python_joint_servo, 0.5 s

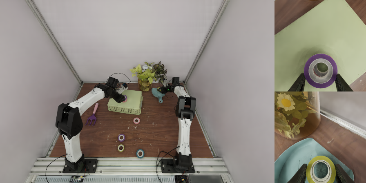R joints -9 149 124 -28 -39 -32, 632 -285 35, 55 57 -61, 65 -75 -12, 48. L joints -24 117 99 -45 10 19, 449 75 126, 35 -35 -87, -71 -70 0, 53. Camera -53 -65 796, 65 1 -76, 0 -100 -1
right.servo_j([-0.152, 2.602, 2.170, -0.491, -0.688, -0.559])
right.gripper.move(0.048)
left.servo_j([-0.425, 2.034, 1.735, -0.782, 0.181, 0.330])
left.gripper.move(0.053)

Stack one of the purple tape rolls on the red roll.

right.servo_j([-0.150, 2.595, 2.159, -0.473, -0.688, -0.553])
right.gripper.move(0.004)
left.servo_j([-0.426, 2.041, 1.699, -0.746, 0.192, 0.346])
left.gripper.move(0.011)
